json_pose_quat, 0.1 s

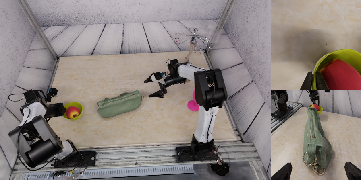R 328 -86 147, -15 94 -31, 97 20 12, 85. L 251 394 86, 47 -16 -87, 1 -98 18, 4. Camera -186 -5 892, 56 -1 -83, -4 -100 -2
{"right": {"position": [0.328, -0.086, 0.147], "rotation": [0.420, -0.484, -0.651, -0.408], "gripper": 0.085}, "left": {"position": [0.251, 0.394, 0.086], "rotation": [0.089, 0.966, 0.026, 0.240], "gripper": 0.004}}

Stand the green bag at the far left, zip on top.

{"right": {"position": [0.329, -0.082, 0.138], "rotation": [0.420, -0.486, -0.662, -0.387], "gripper": 0.086}, "left": {"position": [0.252, 0.392, 0.100], "rotation": [0.092, 0.959, 0.010, 0.269], "gripper": 0.000}}
